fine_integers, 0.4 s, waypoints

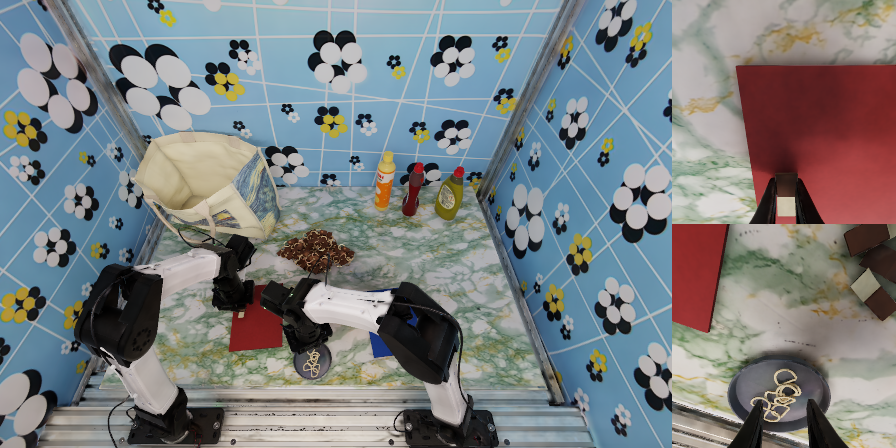R 176 16 50, 0 2 -100, 44 -90 -2, 30. L 283 214 28, -1 0 -100, 10 -99 0, 13. Camera -120 -60 886, 63 1 -77, 1 -100 -1
17584,1579,5016,-30367,-7122,-129,2966,28286,21404,2806,-31331,-1636,172,1319

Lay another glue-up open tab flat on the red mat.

17273,1523,3709,-30576,-7178,127,3032,28332,21679,2012,-31332,-1465,167,932
